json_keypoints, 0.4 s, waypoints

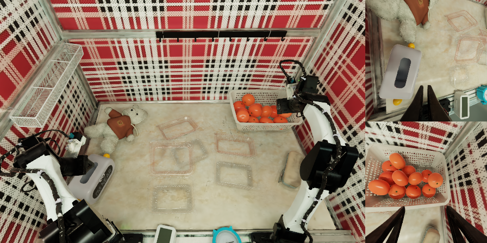R 515 -433 223, 63 -17 -76, -4 -98 19, 79. L 229 402 210, 45 -28 -85, -7 -96 27, 10. Camera -120 55 890, 64 0 -77, -1 -100 0
{"right": {"points": [439.9, -412.5, 314.2, 517.0, -384.7, 213.6, 513.2, -481.6, 232.3]}, "left": {"points": [174.8, 435.0, 311.9, 227.7, 387.4, 214.1, 229.9, 416.3, 205.9]}}

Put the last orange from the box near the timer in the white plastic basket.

{"right": {"points": [435.1, -406.0, 331.5, 517.4, -376.3, 235.5, 514.0, -474.0, 253.9]}, "left": {"points": [174.7, 434.9, 312.1, 227.6, 387.7, 214.1, 229.7, 416.5, 206.0]}}
